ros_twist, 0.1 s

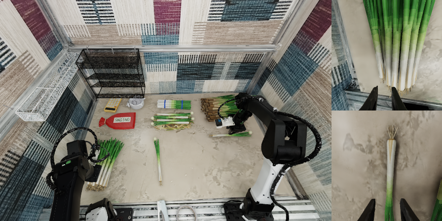R 381 -324 72, -1 13 -99, 100 1 -1, 36. L 162 394 109, 19 25 -95, -12 -95 -28, 21. Camera -45 51 798, 63 -1 -78, -4 -100 -1

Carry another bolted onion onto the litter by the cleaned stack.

right_twist: {linear: {x: 0.000, y: 0.000, z: 0.000}, angular: {x: 0.00, y: 0.00, z: 0.00}}
right_gripper: {position: 0.036}
left_twist: {linear: {x: 0.000, y: 0.000, z: 0.000}, angular: {x: 0.00, y: 0.00, z: 0.00}}
left_gripper: {position: 0.022}
